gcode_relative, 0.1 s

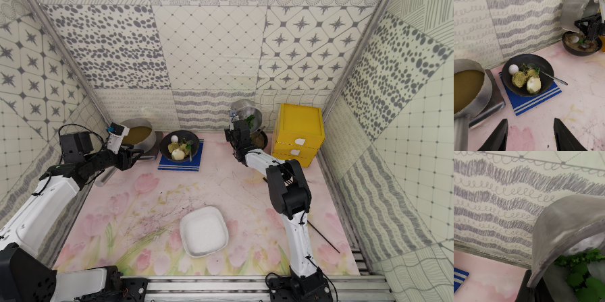R 635 -93 171, 96 17 -21, 20 -97 13, 5. L 405 275 252, 75 -45 -48, -51 -86 2, 50. Camera -46 -58 800, 63 -1 -78, 0 -100 1

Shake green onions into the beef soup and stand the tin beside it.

T1 G91 G1 X-0.1 Y0.4 Z-0.7 A0.0 B0.2 C-0.1 S0.0
